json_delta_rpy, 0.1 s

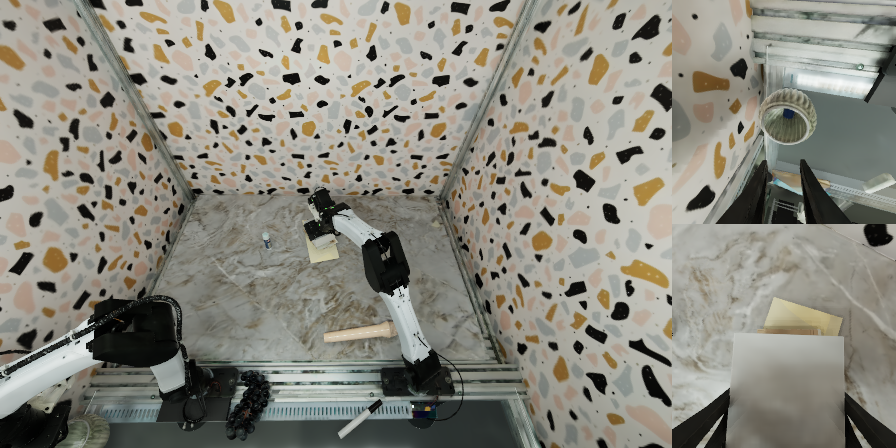R 515 -15 60, 44 25 -86, 48 -88 -1, 85. L -114 525 157, -9 18 -98, 13 -97 -19, 32. Camera -132 -58 884, 63 -2 -77, -1 -100 2

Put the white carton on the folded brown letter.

{"right": {"position": {"x": -0.5, "y": 0.2, "z": -2.5}, "grip": 0.88}, "left": {"grip": 0.33}}
